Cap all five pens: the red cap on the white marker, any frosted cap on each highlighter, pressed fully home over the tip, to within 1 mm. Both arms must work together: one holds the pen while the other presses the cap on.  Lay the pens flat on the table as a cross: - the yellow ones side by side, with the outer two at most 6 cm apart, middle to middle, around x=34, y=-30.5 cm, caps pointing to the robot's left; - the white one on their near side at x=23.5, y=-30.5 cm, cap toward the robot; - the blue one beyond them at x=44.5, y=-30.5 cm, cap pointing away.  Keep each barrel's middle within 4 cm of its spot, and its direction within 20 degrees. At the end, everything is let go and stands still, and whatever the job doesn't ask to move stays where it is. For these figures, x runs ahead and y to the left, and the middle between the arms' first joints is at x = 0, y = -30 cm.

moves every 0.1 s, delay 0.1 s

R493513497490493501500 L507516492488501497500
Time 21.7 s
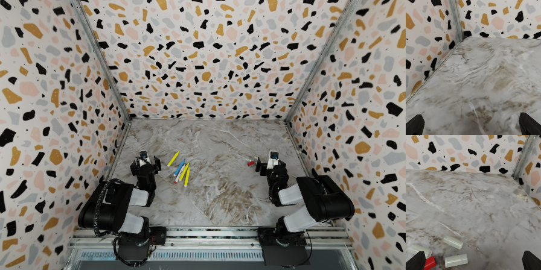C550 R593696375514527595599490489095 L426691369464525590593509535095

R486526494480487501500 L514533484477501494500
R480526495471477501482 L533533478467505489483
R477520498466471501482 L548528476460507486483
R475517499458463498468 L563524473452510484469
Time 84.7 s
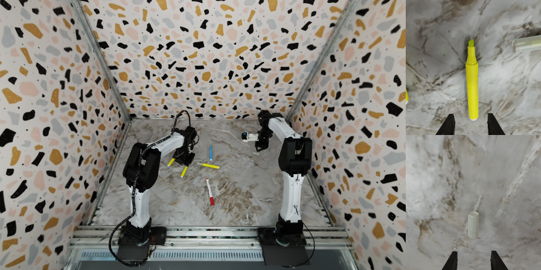C550 R586708397498600500528500596033 L479707370501600500594499465033

hold
R499498501
R499499500
hold
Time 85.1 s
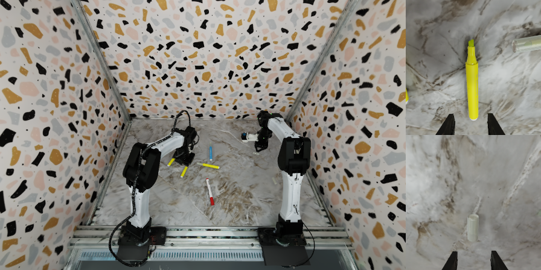C550 R586709397498600500528501596033 L479707370501600500594499465033

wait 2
R500503500 L501502501
R499505501501501500500 L502505502
R499511502 L502511503501500500500
R499517502 L503517503
R500522501 L502522502
R500526500 L501527499
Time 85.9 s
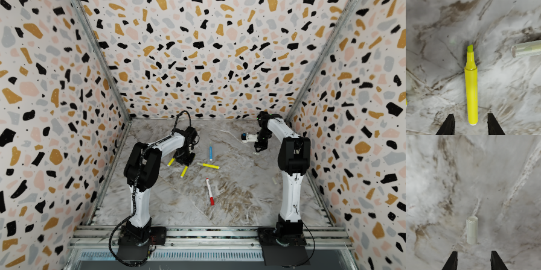C550 R586711397498600500529500596033 L479709372501600501594499465033

R500527500 L499528497
R500527501 L499527498
R500522501 L499522498
R500518500500500500500 L498518498499499500500
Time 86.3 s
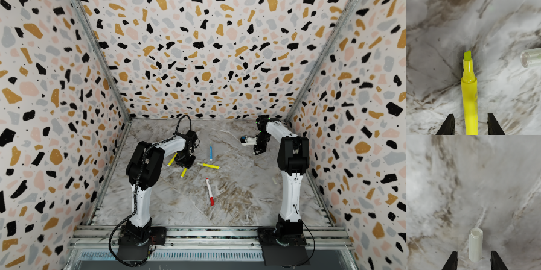C550 R586718396498600499529501596033 L479716371501600500594499465033

R500512500 L498512498
R500509500 L498509497
R500508500 L498507497
R500507499 L498507497
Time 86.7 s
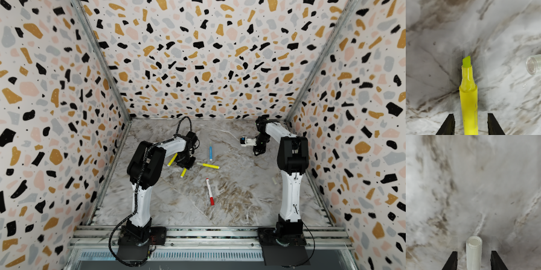C550 R586719397498600500529501596033 L479717371501600500594499465033

R500507499 L498507496
R500506498 L498507496
R500504499 L498506496
R500502500 L498505497
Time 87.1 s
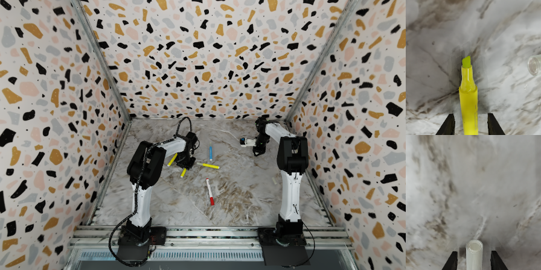C550 R586721396498600499529501596033 L479718370501600500594499465033

L499502499
hold
hold
hold
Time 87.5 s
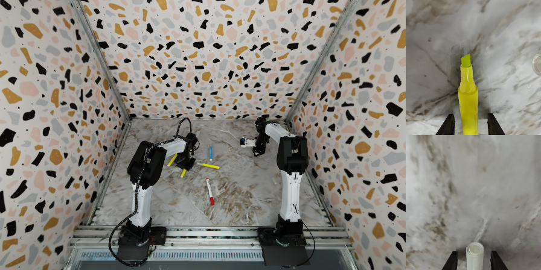C550 R586721396498600499529501596033 L479719370501600499594499465033

R500499500500500500467 L500500500500500500468
R500499500500500500467 L500500500500500500468
R500499500500500500486 L500500500500500500486
R500499500500500500487 L500500500500500500487
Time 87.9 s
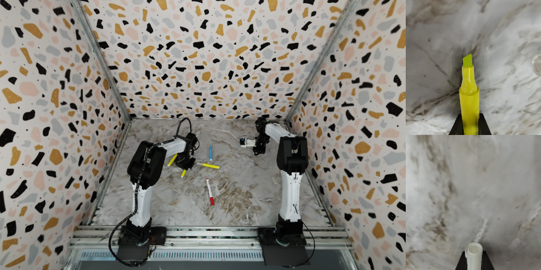C550 R586721396498600499529501596014 L479719370501600499594499465014

R500499500500500500487 L500500500500500500487
L500500500500500500487
R500494500 L500495500
R500489500 L500489500
R500477500 L500478500
R500467501 L500467500
R499461501501501500490 L502458502
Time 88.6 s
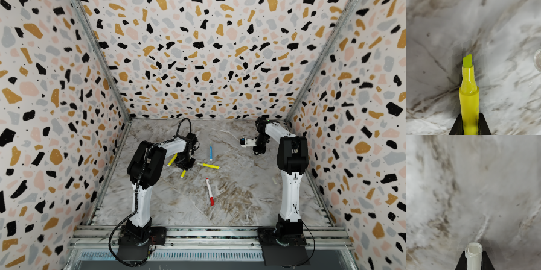C550 R586718396498600499529502596014 L479718369500600497594499465014

R497459499500503500490 L503453503
R489465492496514501490 L506458500501503495490
R480470487493524503490 L509466496500506492490
R465480482489538506490 L514474491497510488490
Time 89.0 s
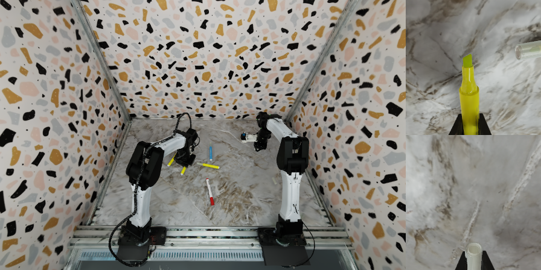C550 R585709397498600498538503593014 L480710370502600497594497465014

R454487480486548509490 L519478489496513485490
R444493482485558514490 L523478489495516482490
R439495484485564518490 L525477489494517479490
R434494487487570523490 L526477489492518478490
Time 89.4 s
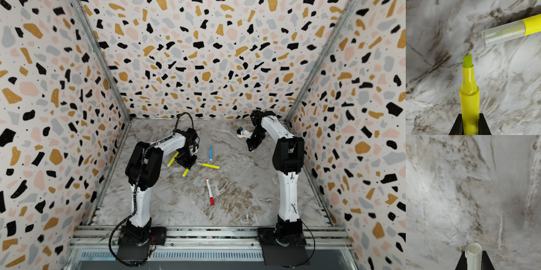C550 R572707393487599491570515570014 L485709366512599489589484457014

R431491489490574526490 L527479488491519477490
R429478496498576528490 L527483486488520478490
R427465507507577529490 L527488482486520479490
R429460512514574528490 L525488482485519480490
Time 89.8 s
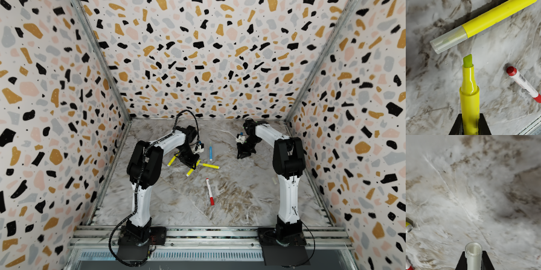C550 R552712381464593495593536497014 L493706364530592475574461445014

R432463515517572528490 L524486481485518481490
R437469512518565526490 L523485484486516483490
R444471511519559522490 L521485486487514484490
R453471512518546518490 L517487489490511487490
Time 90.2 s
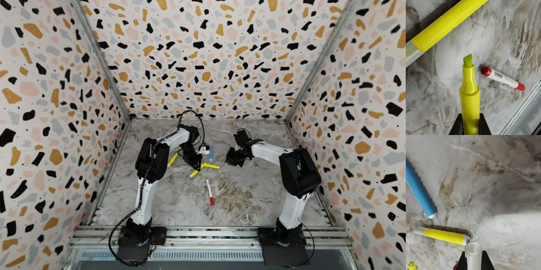C550 R533711373458587525572549450014 L499706362538583459560445442014

R461469514518535515490 L515488490492509490490
R475469518516523512490 L512487492494506493490
R486470518514516509490 L510488493496505494490
R493471519512510507490 L507488493497503495490
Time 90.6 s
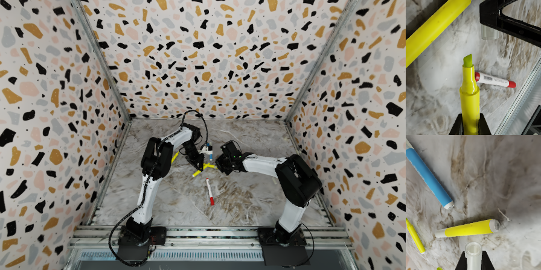C550 R523711372461583540555556438014 L502705361540579453554439442014

R496472517512507506490 L505489493497503496490
R496474515511504505490 L504490494498502496490
R496474514511503505490 L504490495498502496490
R496474513510502504490 L504491495498502496490
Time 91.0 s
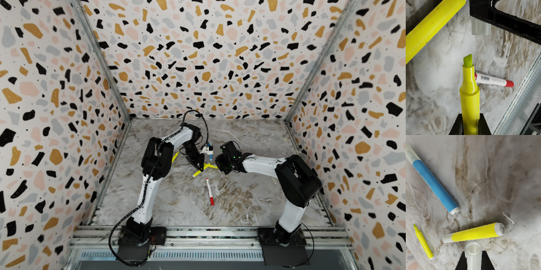C550 R523710373462582542552557436014 L502705361540578452553438442014

R496475513510502504490 L504491496498502497490
R496477512509501504490 L503493497
R496485509507501503490 L502496498
R497494505504500501490
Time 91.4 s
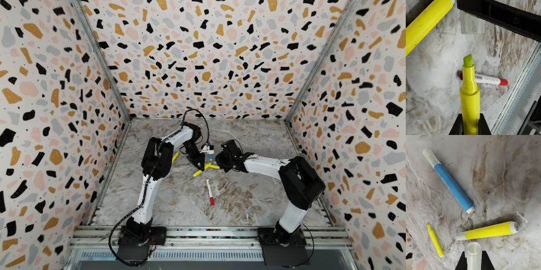C550 R522704376460577550549564441014 L503702360541576451550436442014

hold
hold
R501503499 L500502501
R501503498 L500502501
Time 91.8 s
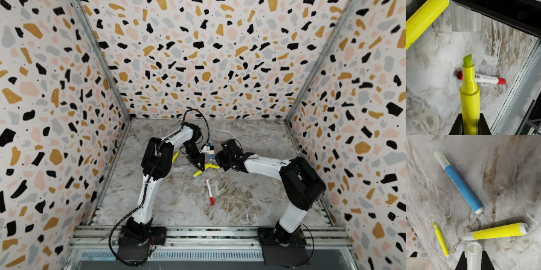C550 R522703377460576551548565442014 L503702359541576450550435442014

R501503498
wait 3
R499502499499499500490
R497503499
R496503497
R494503496
R492502495
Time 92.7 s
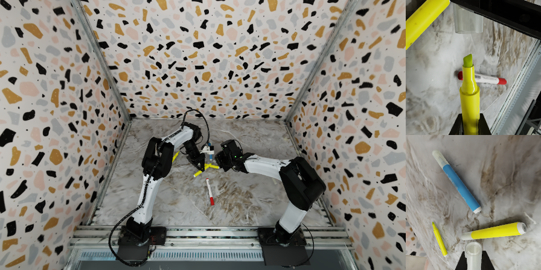C550 R521704376459576551549565442014 L503703359541576450550435443014

R491503494
R492503494
R491503493
R489502492498501502490
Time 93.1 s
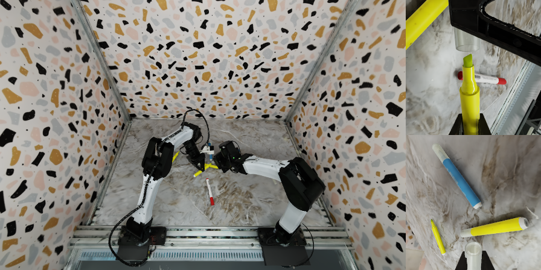C550 R520704375460576551550565443014 L503703359541576450550435443014

R489502492498501502490
R489502492498501502490 L500501502501500500490
R488502491498500502490 L501501503502500499490
R486501489498499502490 L503500505503499498490
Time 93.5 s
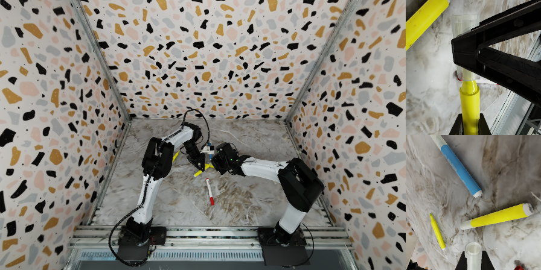C550 R516704372459576550550565442014 L504702359542576450550435443014

R482501486498497503490 L505500506504499497490
R483501487497497503490 L505500507504500497490
R482501486497496504490 L506499507504500496490
R483501486497495504490 L506499507504499497490
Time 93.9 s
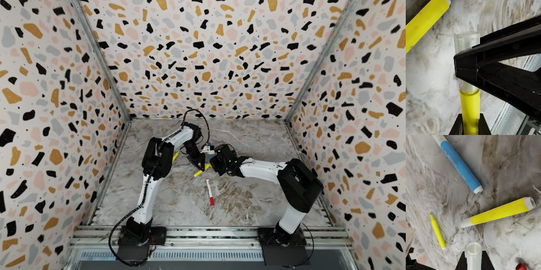C550 R515704371460576551549565442014 L504703360542576450549435442014

R483501487497495504490 L506499507504499497490
R483501487497495504490 L506499507504499497490
R483501487497495504490 L506499507504499497490
R483501487497495504490 L507499507504499497490
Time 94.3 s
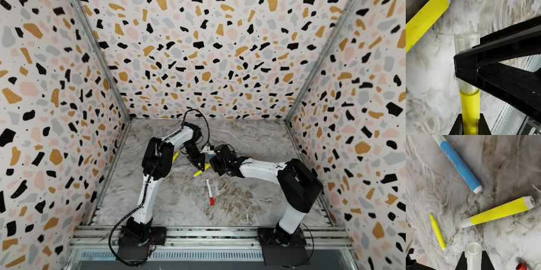C550 R515704371460576551549565442014 L504703360542576450549435442014

R483501487497494504490 L507499507504499497490
R484501488497494504490 L507499507504499496490
R485500489497494504490 L507499507504499496490
R487500490497495504490 L507499508504499496490
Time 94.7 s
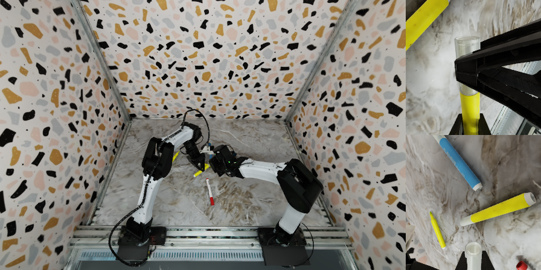C550 R514704370460576551549565442014 L503703359541576450549435442014

R487500491497495503490 L507499508504499496490
R488500491497495503490 L507499508504499496490
R488500491497495503490 L508499508504499496490
R488500492498495503490 L508499508504499496490
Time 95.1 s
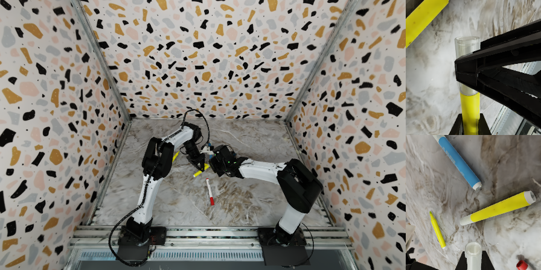C550 R514704370460576551548565441014 L503703359540576449550435442014

R488500492498495503490 L508499508504499496490
R488500492498495503490 L508499509504498495490
R489500492498494503490 L508499509504498495490
R489500492498494503490 L508499509504498495490
R489500492498494503490 L508499509504499495490
R489500492498494503490 L509499509504499495490
R489500492498494503490 L509499509504498495490
R489500492498495503490 L509499509505498495490
R489500492498495503490 L508499509504498495490
R493500495499497502490 L505499505503499497490
R497500498500499501490 L502499502501500499490
R498500499500499500520 L501500502
R500500500500500500520 L501500501500500500490
R502499501500500500517
R516498512501504498500 L498498495
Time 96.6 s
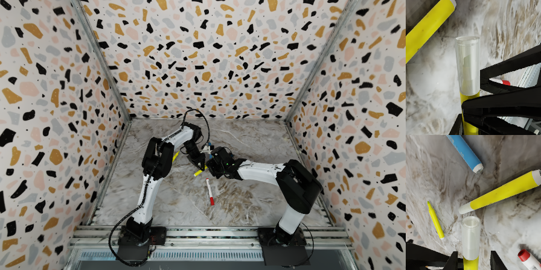C550 R510704366456576548550565443033 L504703361541577452550437441014

R523495515501505498500 L497498494498500500490
R529491517502505498500 L496498494
R540491514500501495500 L497499497500493501490
R549490510499497493500 L497500499501487503490
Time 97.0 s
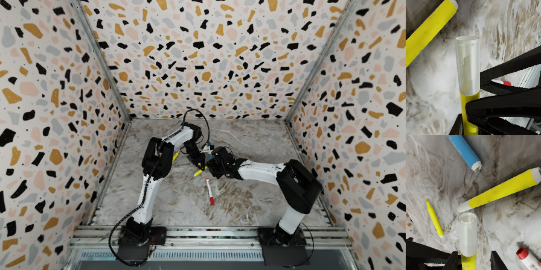C550 R511704366453576545550565443033 L504705361542578454550437440014

R564494505497491489500 L497498501502474506490
R574502497494486485500 L500492508505465508490
R585509489492479481500 L502490513506453512490
R591514483490475478500 L503492518507444516490
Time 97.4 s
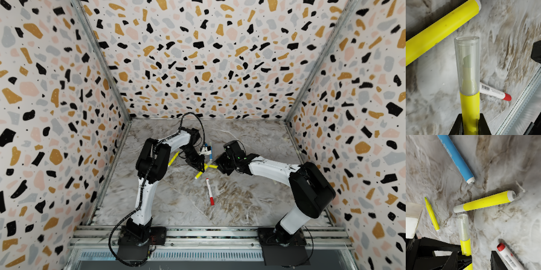C550 R526700366451580536561560448033 L503705360548581467569442457014

R598515478490470475500 L502498517504436521490
R602513475490467473500 L500502517502429523490
R603508477492464473500 L498504517498425525490
R605506478493463472500 L495505516496422526490
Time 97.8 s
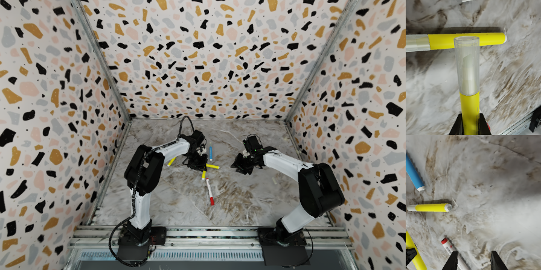C550 R548704363459589519581545462033 L507705361543590492590457497014

R604509475493463471500 L494505515492422525490
R605514472493464469500 L493502516491423524490
R600514471493467470500 L493507516488428522490
R595511473494469472500 L489513510484433520490
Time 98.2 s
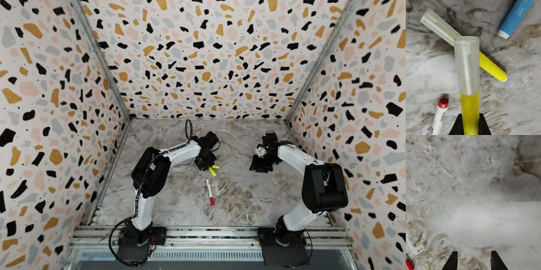C550 R577706359476597509597524495033 L513704366523597509572477566014

R583509474494475475500 L486518505484443517490
R573509473493479478500 L485519501485451515490
R556508472492487483500 L484519498489465513490
R543505474492493487500 L484519497492476511490
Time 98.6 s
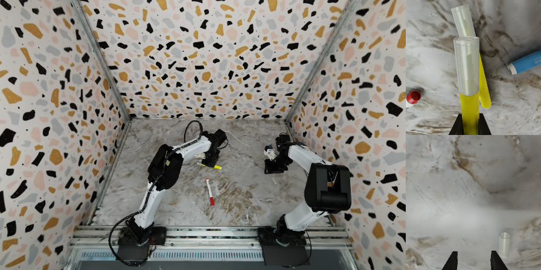C550 R594708357490599507598508517033 L516709370512599504533492594014

R532502478492497490500 L482517495494486510490
R526500481493500491500 L482514495496492509490
R524500481493502492500 L483510495497495509490
R524499482493503493500 L483507495497497508490
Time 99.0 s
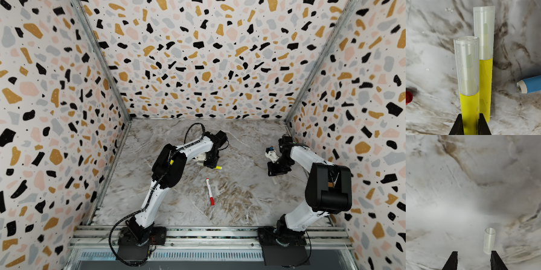C550 R597709356493600506597505523033 L516712370510599502522496597014

R523499481493504493500 L483507495497498509490
R523499481493504493500 L483507495497499509490
R519499482493504494500 L483507495497499509490
R512499485494502496500 L483506496498499508490
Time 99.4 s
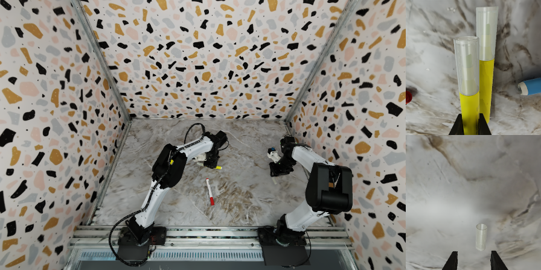C550 R601709354497600504598502520033 L516713370509600502521496598014

R505500489496501498500 L485504496498500507490
R502500494 L489502497499500505490
R500500497 L493502497499500504490
L496502498
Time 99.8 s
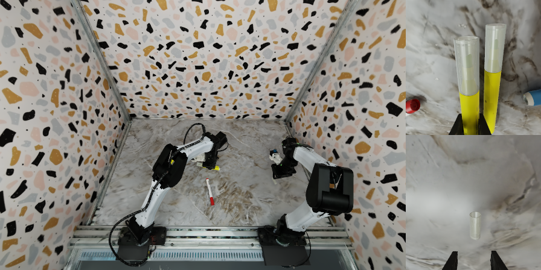C550 R602709351499600500598501520033 L513713369503600501521498598014

L498501499
hold
hold
hold
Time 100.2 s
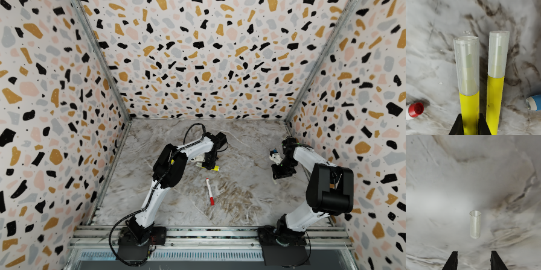C550 R602709351499600500598501519033 L512714368502600500521499598014

hold
L501501501
L501503501
L501506501
L501509501
L500511501
L499512500
L498512499
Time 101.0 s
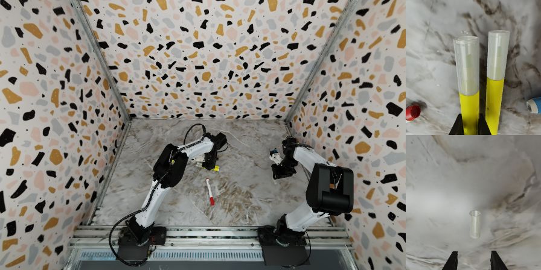C550 R602709351499600500598501519033 L512715368502600500521499598014

L498511499
L499508500
L499506500
L499505500499500500514
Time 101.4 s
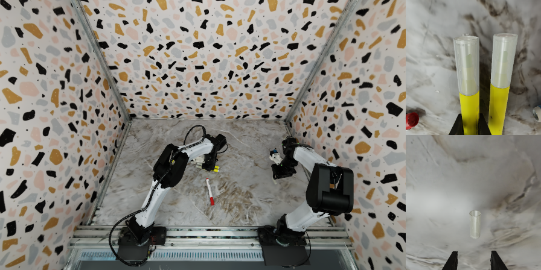C550 R602709351499600500598501519033 L512717368502600501521499598014

L498505500499500500508
L498505499499500500506
L499503500
L499502500
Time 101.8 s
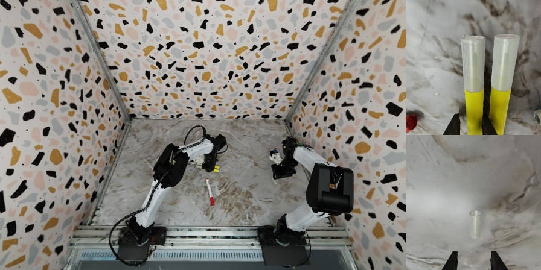C550 R602709351499600500598501519033 L512718368502600500521500598022

hold
hold
L500496499
L500490499
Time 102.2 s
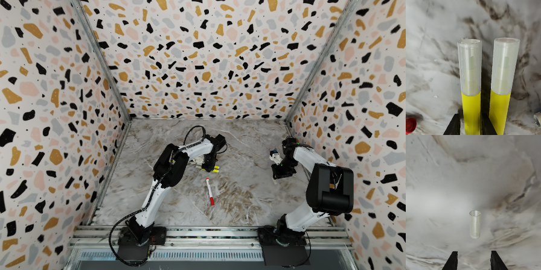C550 R602709351499600500598501519033 L511718368502600500521499598022

L501480499
L501470499
L500462501500502499500
L499458502501503499500
